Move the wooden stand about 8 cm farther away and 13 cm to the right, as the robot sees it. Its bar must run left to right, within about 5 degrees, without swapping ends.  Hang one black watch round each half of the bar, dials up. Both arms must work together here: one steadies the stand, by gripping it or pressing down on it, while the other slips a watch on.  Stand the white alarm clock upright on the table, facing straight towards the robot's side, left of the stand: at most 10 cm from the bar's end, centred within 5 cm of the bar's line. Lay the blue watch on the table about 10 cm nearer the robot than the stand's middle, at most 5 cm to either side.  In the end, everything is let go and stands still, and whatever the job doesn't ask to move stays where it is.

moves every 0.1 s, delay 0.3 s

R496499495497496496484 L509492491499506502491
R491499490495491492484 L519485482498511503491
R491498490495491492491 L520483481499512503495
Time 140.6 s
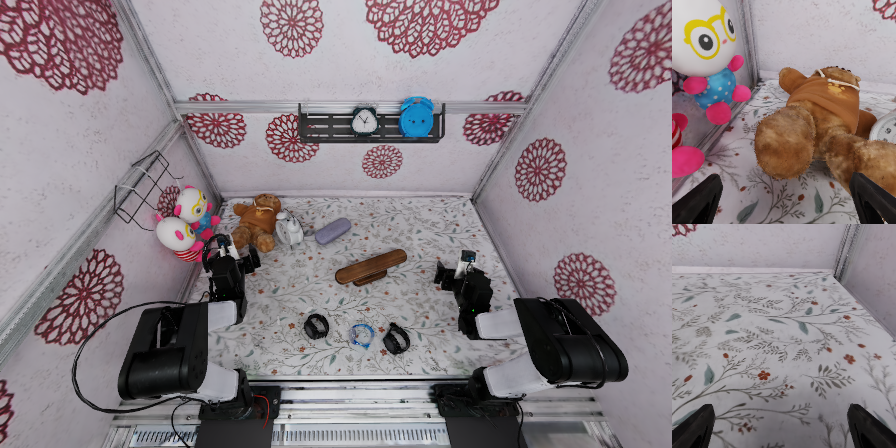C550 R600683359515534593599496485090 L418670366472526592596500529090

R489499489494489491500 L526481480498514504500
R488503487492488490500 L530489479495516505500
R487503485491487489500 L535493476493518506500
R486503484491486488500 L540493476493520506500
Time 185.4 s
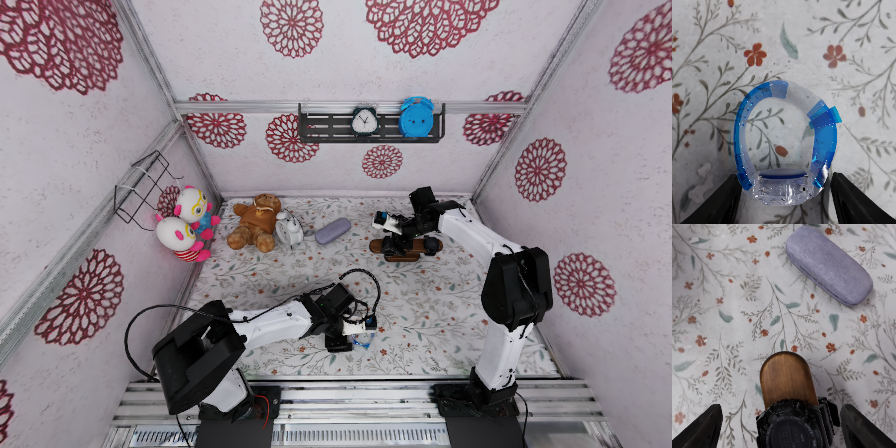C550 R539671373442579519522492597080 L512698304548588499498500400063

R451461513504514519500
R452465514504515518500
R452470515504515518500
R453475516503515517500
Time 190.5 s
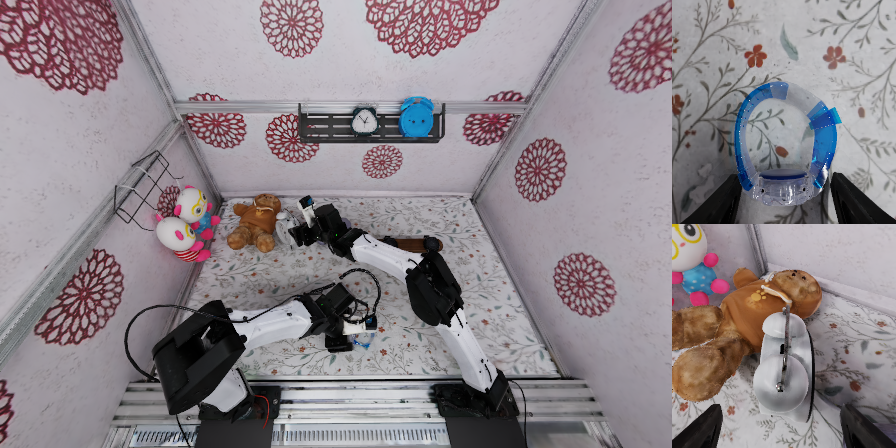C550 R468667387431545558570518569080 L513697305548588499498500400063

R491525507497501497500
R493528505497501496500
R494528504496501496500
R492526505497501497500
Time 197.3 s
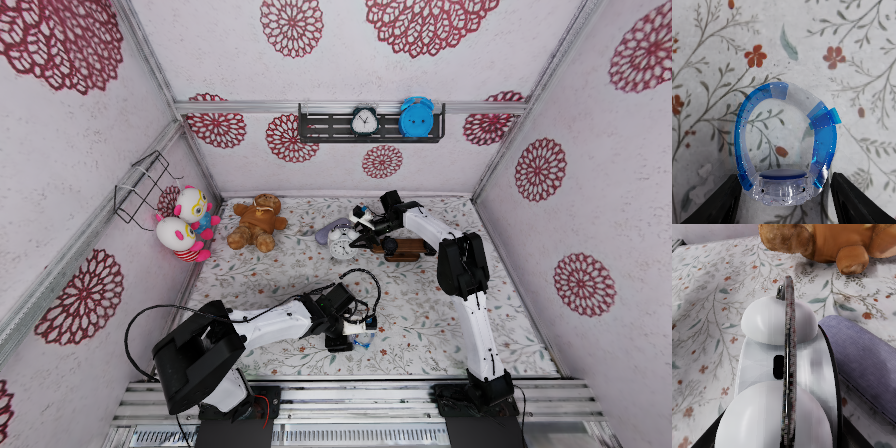C550 R513679381414549491498515599058 L513697305548588499498500400062

R501503497
R501503499
R501503500
R501502501
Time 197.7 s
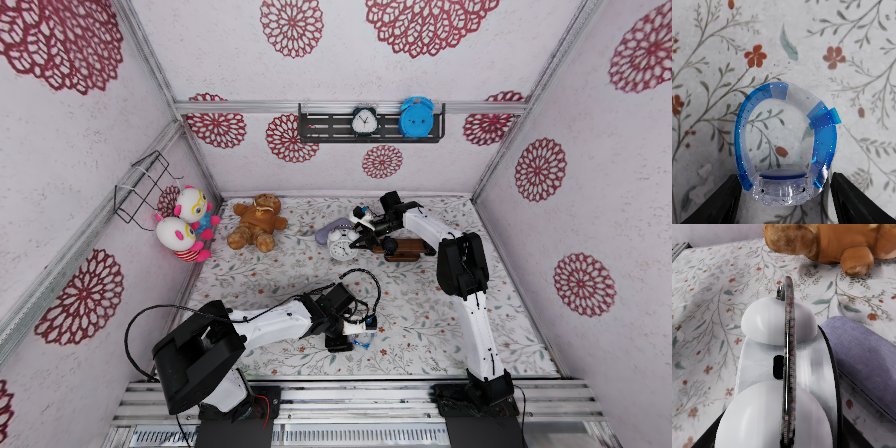C550 R513679380413548489497516599058 L513697305548588499498500400062

R501502501
R501502501
R501502501
R501502501
R501502501
R501502501
R501502501
R501502501
R500501501500500499523 L500500500500500500468
R500500501500500499523 L500500500500500500468
R512492502500500500518 L500500500500500500483
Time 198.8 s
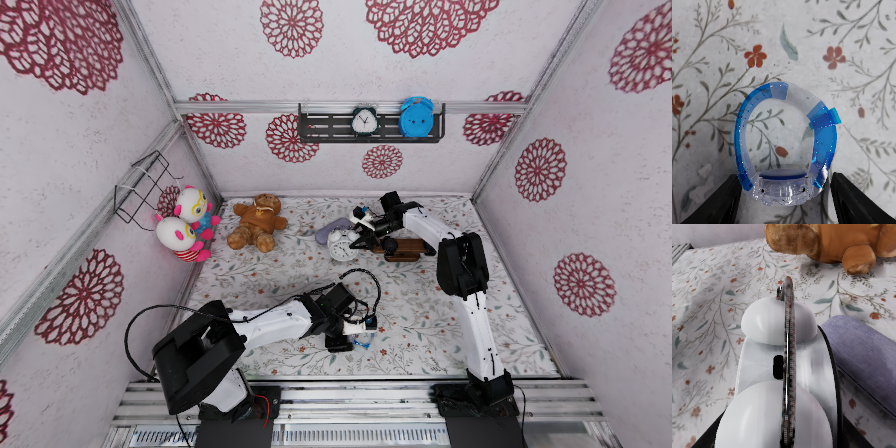C550 R513679379413548489497517598058 L513697305548588499498500400062

R523481506 L500500501500500500486
R532474507503500501500 L500500500500500500486
R540469509504500502500 L500500500500500500486
R541465506504502501500 L504492503
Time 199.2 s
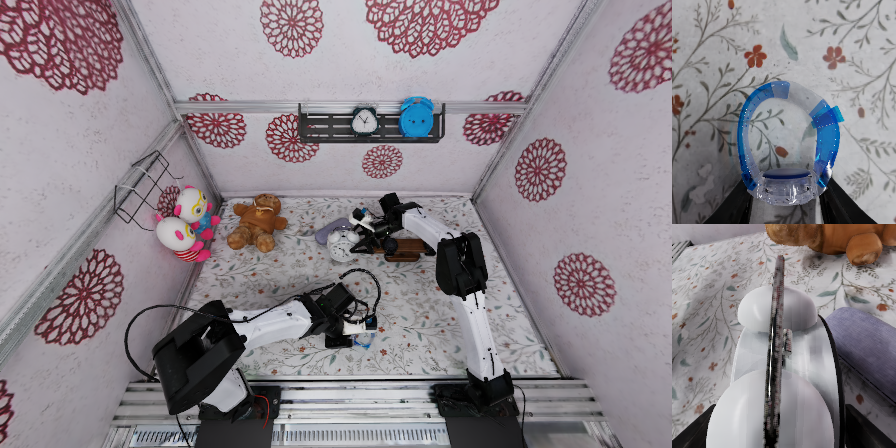C550 R514680378414550487497521598080 L513697305548588499498500400044

R538463501503503500500 L507484506
R537463496502505498500 L518483515
R537455495504507497500 L525487522500499500490
R538448495506509496500 L527495525499498501490
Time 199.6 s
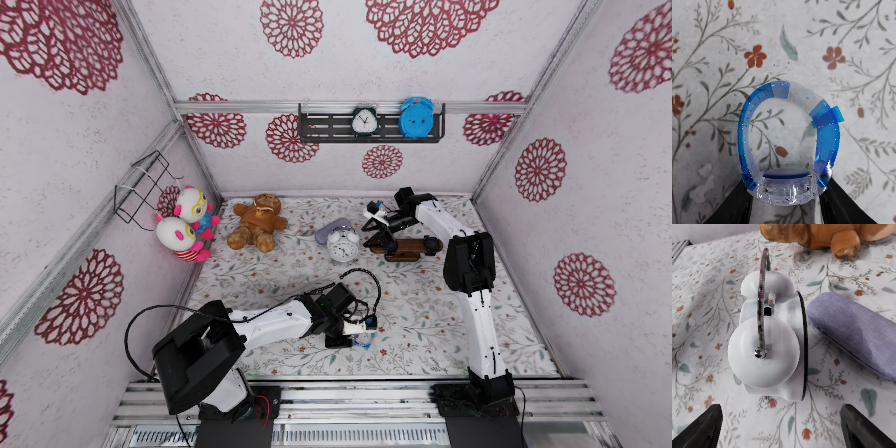C550 R526676381415552489501522598080 L513696305548588499498500400044

R539447497507509497500 L527498525498497502490
R540452499507510497500 L527497526499496501490
R541460499506510497500 L530495529499495501490
R530468498505508498500 L520497521499495501490
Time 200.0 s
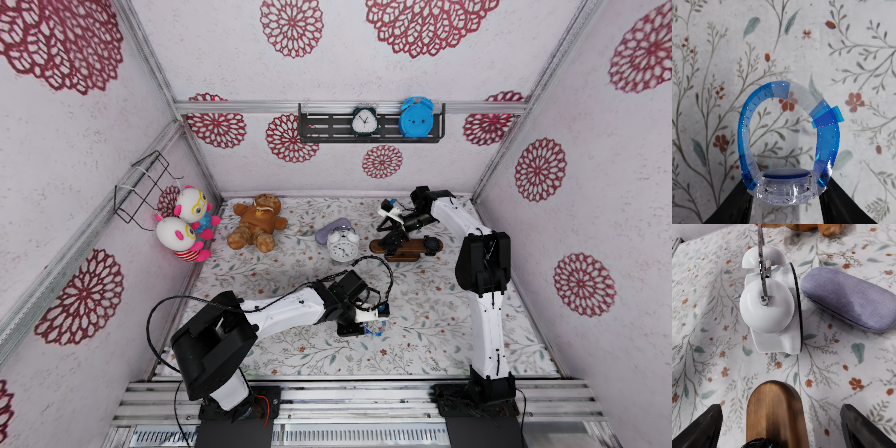C550 R539672380418557494511526596080 L522692312549587500498501400044

R529468500506507498500 L519498522499494502490
R531467501507507498500 L519498523499493503490
R537466502507509497500 L526497530499492502490
R531466502508507498500 L519498525500493502490
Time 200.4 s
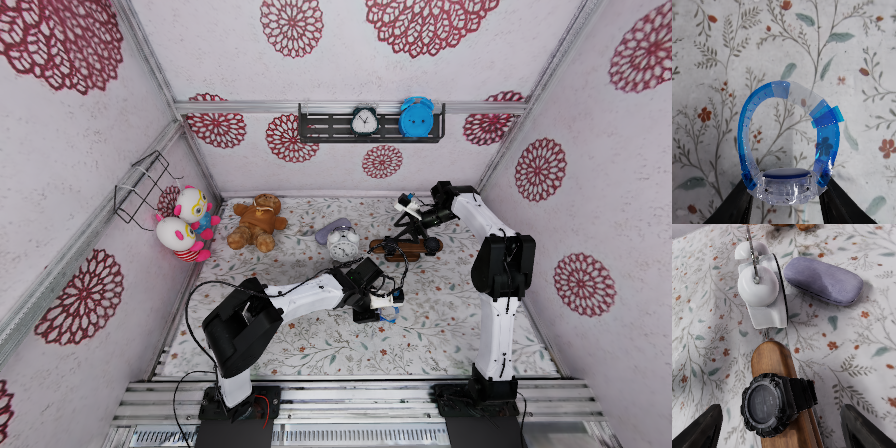C550 R552667380421561502522525594080 L532690320550587501500501400044

R532466502509507498500 L516500524500491503490
R532468503509507498500 L517502525499490504490
R537468504510507498500 L524501533499489503490
R529469503510506498500 L517502527500490503490
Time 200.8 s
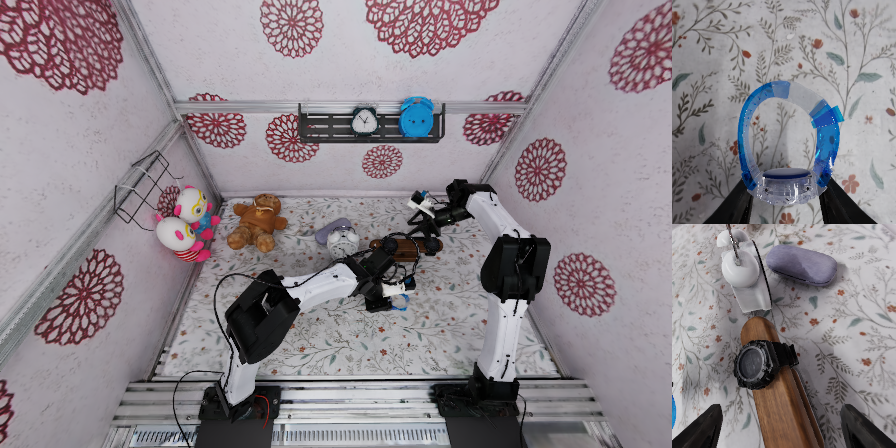C550 R563665381424565509531524592080 L541688328551586503505500400044

R532468505512506498500 L515506526500489503490
R533466506513505497500 L515510526499488504490
R538466508514506496500 L522512534499486503490
R529467507513504497500 L515511526500488503490
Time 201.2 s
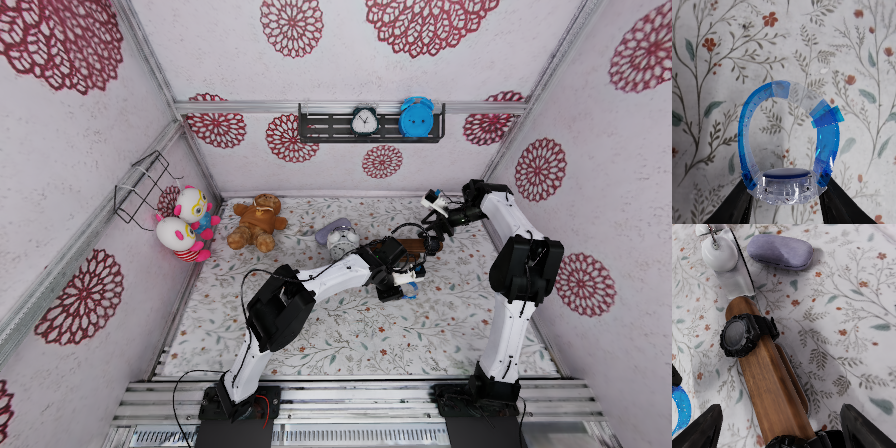C550 R574665382427567515540524589080 L550687336551586506512500401044

R531467508514505497500 L509511521499489503490
R533467508515505496500 L506511518499489504490
R536466510516505496500 L511510521500489503490
R529466510516504496500 L507510517501491503490
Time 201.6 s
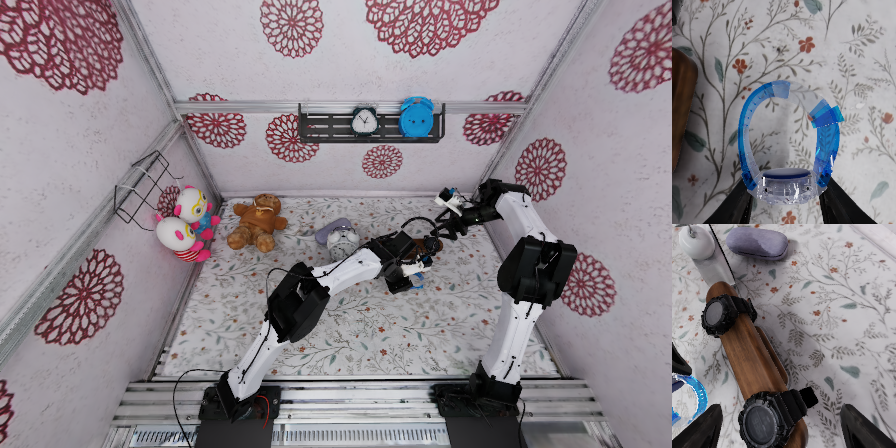C550 R585664384431569522547520586080 L557689344549586510521500402044

R526464510516503496500 L501512509500493503490
R521467509515502496500 L497511504500495503490
R520466509516502496500 L498510504501496502490
R518468508515501496500 L498511504501496502490
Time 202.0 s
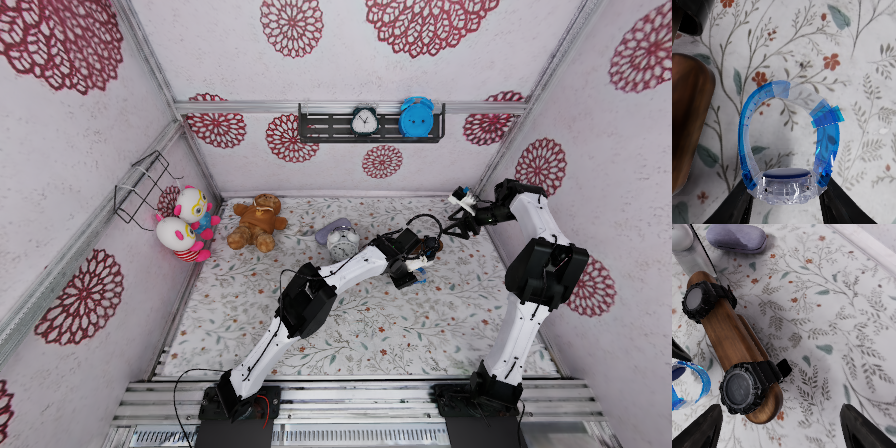C550 R596663385434570529553516583080 L561691349548587513528499404044

R517469507514501496500 L498511504501497502490
R514468508514501496500 L498512503501497502490
R510469508513500497500 L499513503501497502490
R506471507512500497500 L499516504501497502490
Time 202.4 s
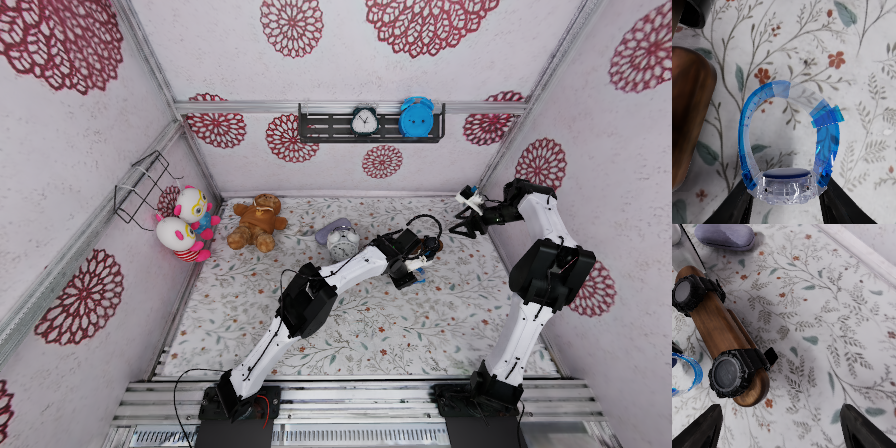C550 R601662385437570533555512582080 L561691349548587514530499405044

R504471506512499498500 L498519503501498502490
R503474505511499498500 L498521503501498502490
R502474505511499498500 L497519503501498502490
R502474505511500498500 L498516504501498502490
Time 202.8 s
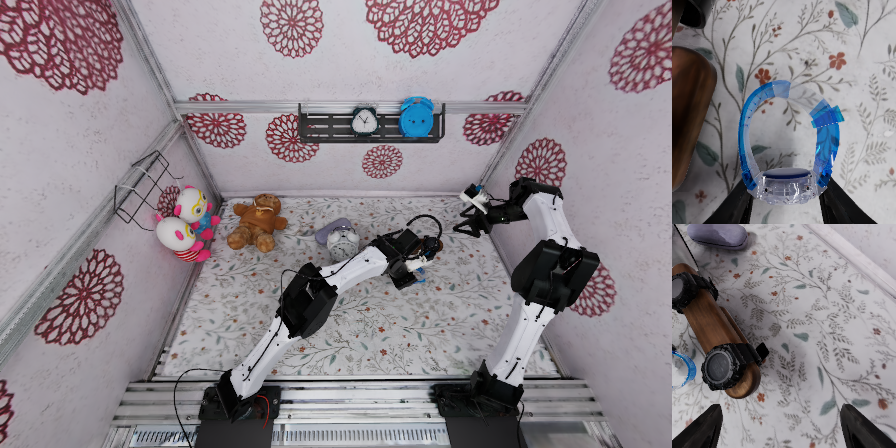C550 R604660386438570535557509582080 L561692349548587514530499405044

R502474505511500499500 L499513504501498502490
R502474504510500499500 L499512504501498502490
R500478502508499500500 L499510504502498502490
R498486502505499501500 L499508504502498501490
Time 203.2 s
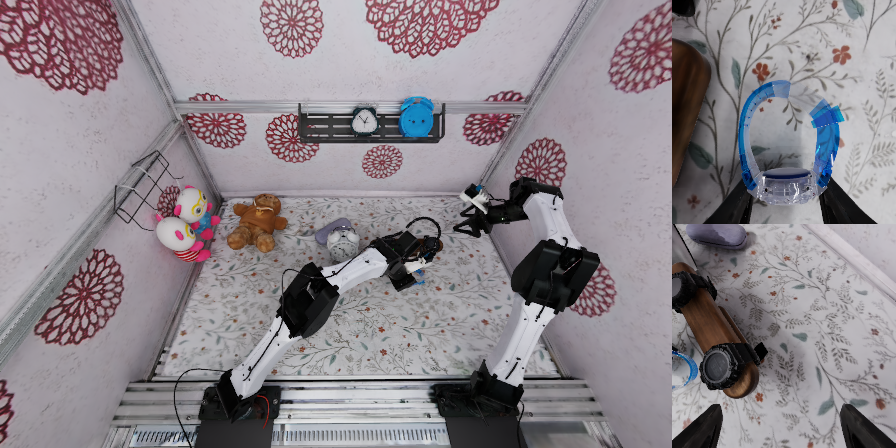C550 R604660386439570536556507582080 L561694349547587514530498405044

R497494502 L499506503
R498498502 L499505502
R499499501 L498505500
L499503500
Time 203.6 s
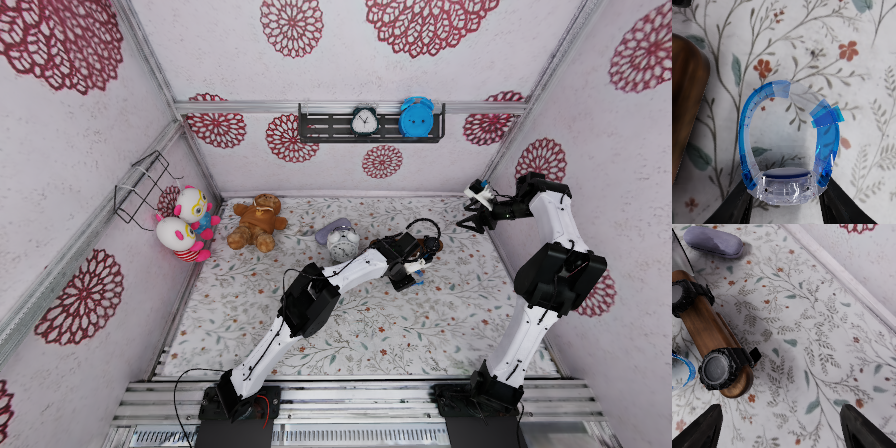C550 R605654387440568541557500582080 L561696349546587515531499405044

L499502499
hold
R500502500
R500502500
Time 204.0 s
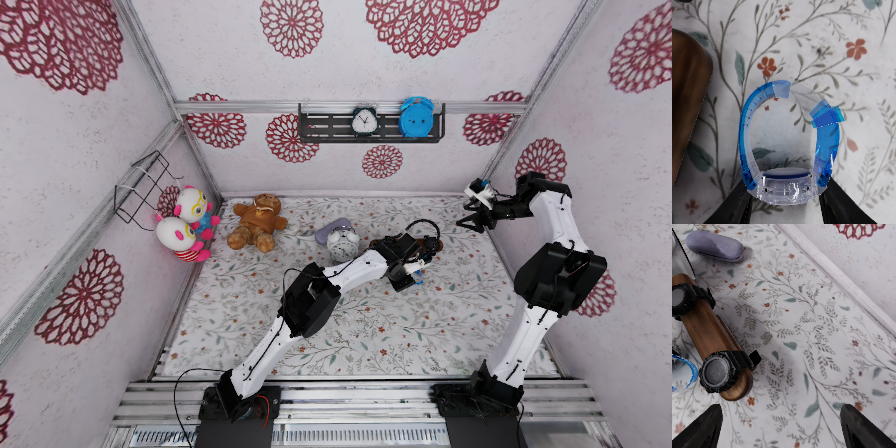C550 R604653387439567542556500583080 L560697350546587516532500405044

R500502500
R500502500
R500503500
R500503500
R500503500 L500499500500500500519
R500503500 L500498500500500500519
R500503500 L494486497500500500515
R500503500 L488474495
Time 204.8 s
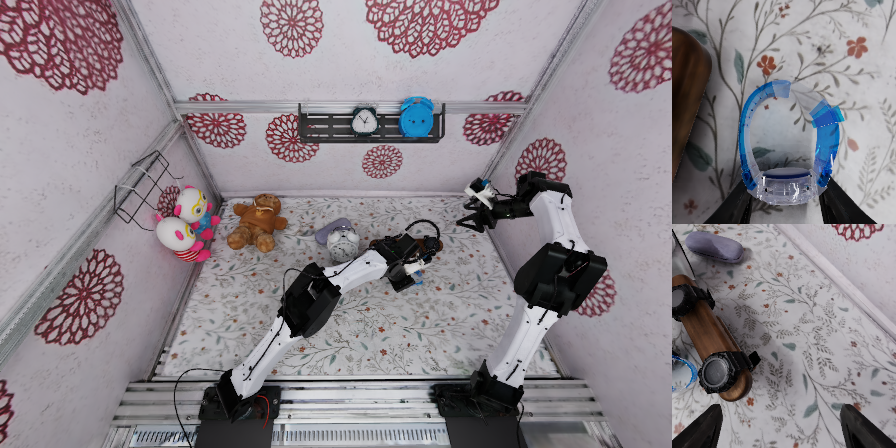C550 R604653387439567542556499583080 L560697350546588516532500405046

R500503500 L482461493
R500503500 L480443493
R500502500 L481424493503500494500
R500502500 L479417491504499493500
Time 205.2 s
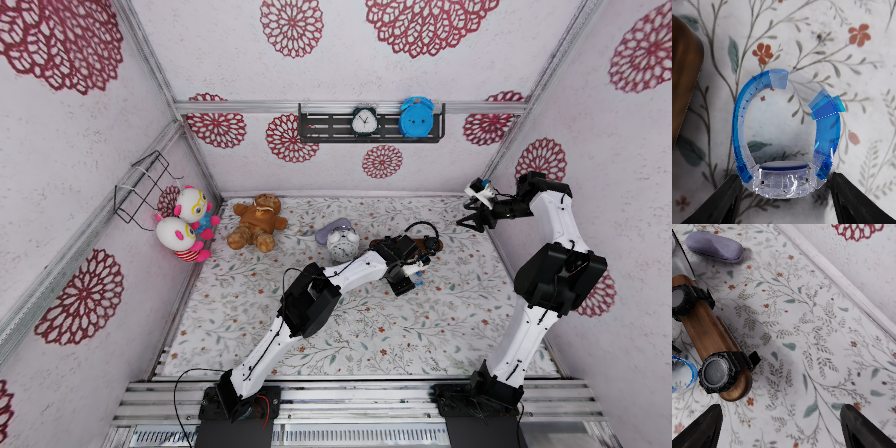C550 R604653387439567542556499583080 L558698348544589514532499405062

R500503500 L476417490505499493500
R500503499 L474420489505500493500
R500503499 L474428489505500493500
R500503500 L475435489505501493500
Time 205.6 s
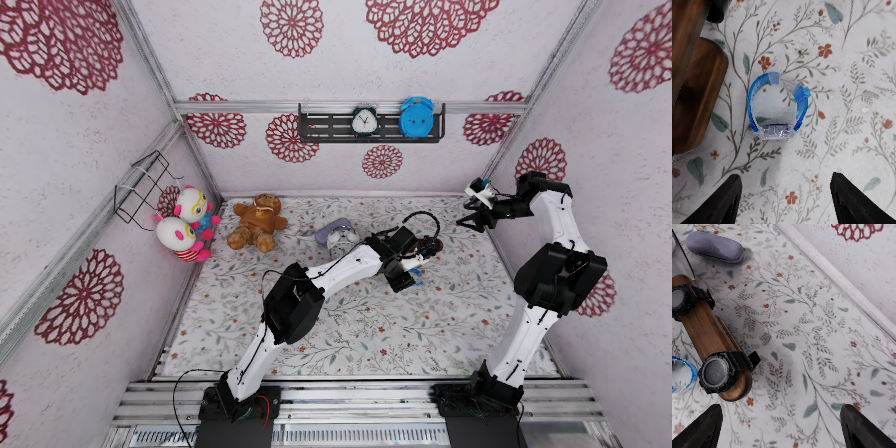C550 R604653387439567542556499583080 L554680345547587517532501405062

R500503499 L481456493504501496500
R500502499 L487473496502501497500
R500502499 L491487498
L492492499
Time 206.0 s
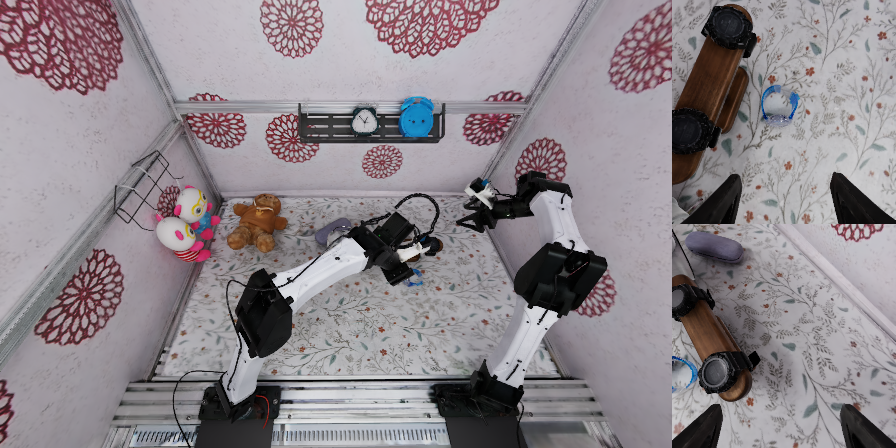C550 R604653388439567542556499583080 L549660342553582522533504406062

L492490500
L493488500
L494488500
L496489500
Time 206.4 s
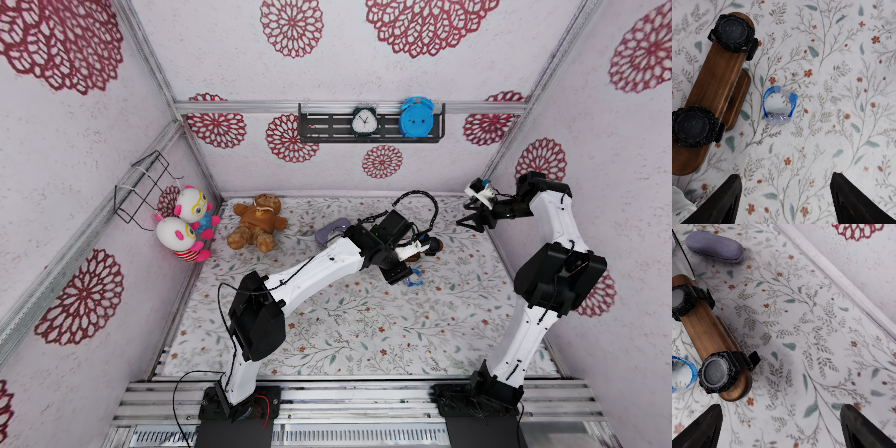C550 R604653387439567542556499583080 L548658341554581523533505406062

L499492499
L500497499
hold
hold
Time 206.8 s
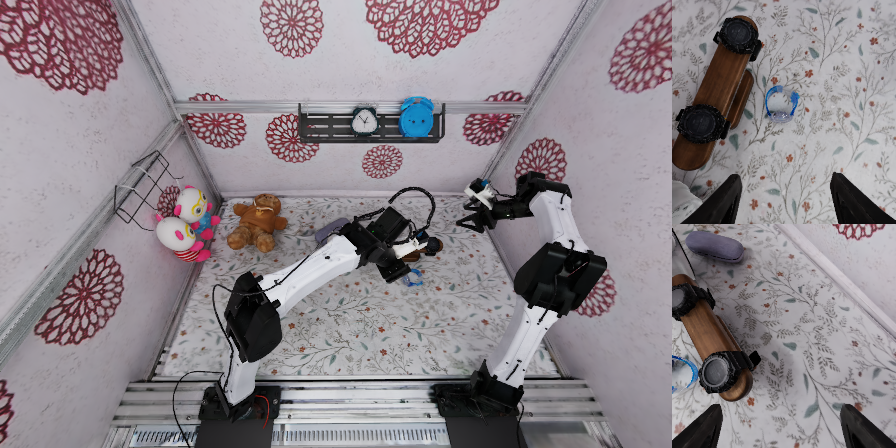C550 R604654387439567542556500583080 L546655341555580523533505406062

hold
hold
hold
hold
